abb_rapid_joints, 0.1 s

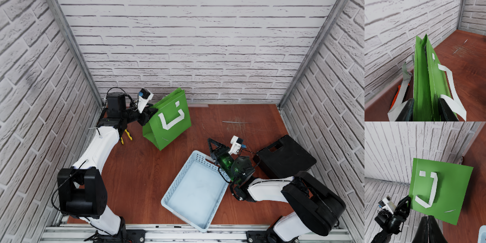R joints 38 90 25 68 6 82, 344 -64 197, 85 52 5, 12 -9 -99, 0. L joints -1 93 78 -12 39 26, 469 191 270, 67 -64 -37, -72 -69 -11, 30. Camera -103 59 886, 63 0 -78, 1 -100 1
T_ROB_R: MoveAbsJ [38.1,89.6,25.1,68.3,5.8,81.6], vmax, fine, tool0;
T_ROB_R: g_MoveTo 0.0;
T_ROB_L: MoveAbsJ [-0.6,93.4,77.6,-12.2,39.0,26.2], vmax, fine, tool0;
T_ROB_L: g_MoveTo 29.6;

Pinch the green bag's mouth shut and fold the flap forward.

T_ROB_L: MoveAbsJ [-1.8,91.6,78.0,-14.2,42.5,35.2], vmax, fine, tool0;
T_ROB_L: g_MoveTo 19.5;
